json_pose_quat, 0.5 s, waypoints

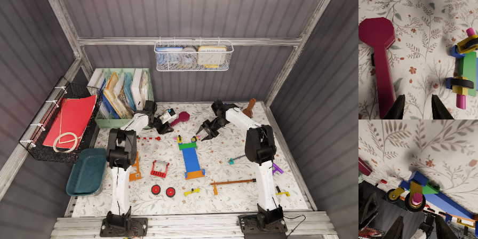R 425 -66 76, -14 67 -73, -70 -59 -40, 40. L 491 107 69, 21 -67 -72, -91 -40 10, 33. Camera -107 67 894, 63 -1 -78, -2 -100 0
{"right": {"position": [0.425, -0.066, 0.076], "rotation": [0.307, -0.868, 0.336, 0.199], "gripper": 0.040}, "left": {"position": [0.491, 0.107, 0.069], "rotation": [0.245, 0.785, -0.492, 0.286], "gripper": 0.033}}

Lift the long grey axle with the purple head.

{"right": {"position": [0.403, -0.081, 0.102], "rotation": [0.302, -0.939, 0.135, 0.094], "gripper": 0.030}}
